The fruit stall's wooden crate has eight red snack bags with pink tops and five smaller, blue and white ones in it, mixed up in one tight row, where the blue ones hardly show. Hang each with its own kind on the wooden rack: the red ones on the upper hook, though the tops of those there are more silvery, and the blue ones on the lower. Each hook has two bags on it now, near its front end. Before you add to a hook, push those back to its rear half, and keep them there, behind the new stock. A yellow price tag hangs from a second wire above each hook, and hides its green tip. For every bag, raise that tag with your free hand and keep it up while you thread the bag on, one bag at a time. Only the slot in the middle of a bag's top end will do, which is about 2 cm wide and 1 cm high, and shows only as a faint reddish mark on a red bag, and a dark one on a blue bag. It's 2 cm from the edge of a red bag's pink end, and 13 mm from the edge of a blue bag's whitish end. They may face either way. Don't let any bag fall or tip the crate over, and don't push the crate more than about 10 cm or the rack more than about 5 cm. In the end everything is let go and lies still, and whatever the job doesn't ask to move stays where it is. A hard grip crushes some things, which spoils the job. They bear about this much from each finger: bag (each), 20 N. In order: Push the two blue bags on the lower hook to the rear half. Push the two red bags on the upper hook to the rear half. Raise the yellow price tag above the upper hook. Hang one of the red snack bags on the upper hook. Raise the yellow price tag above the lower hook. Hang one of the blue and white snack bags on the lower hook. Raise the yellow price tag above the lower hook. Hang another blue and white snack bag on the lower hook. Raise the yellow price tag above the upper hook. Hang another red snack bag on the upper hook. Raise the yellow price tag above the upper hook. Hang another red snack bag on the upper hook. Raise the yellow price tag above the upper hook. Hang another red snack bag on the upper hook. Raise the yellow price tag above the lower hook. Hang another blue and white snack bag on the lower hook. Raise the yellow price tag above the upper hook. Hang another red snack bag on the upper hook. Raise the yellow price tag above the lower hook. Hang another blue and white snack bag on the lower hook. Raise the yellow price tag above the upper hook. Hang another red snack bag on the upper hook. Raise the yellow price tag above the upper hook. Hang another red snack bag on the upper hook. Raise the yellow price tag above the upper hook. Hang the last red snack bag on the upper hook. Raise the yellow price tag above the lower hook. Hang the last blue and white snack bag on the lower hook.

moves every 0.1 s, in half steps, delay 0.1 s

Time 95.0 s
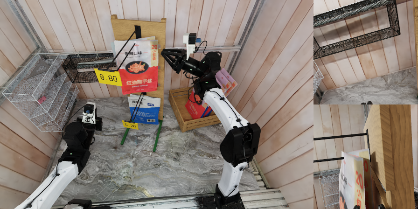C547 R505577399411468532530510595019 L424636374501503600596528498002

R572476431499514490500 L536448479520516540500
R553484443497512489500 L529456482517512534500
R559492452492518486500 L531452479519512535500
R565504462487524483500 L535450477521514538500
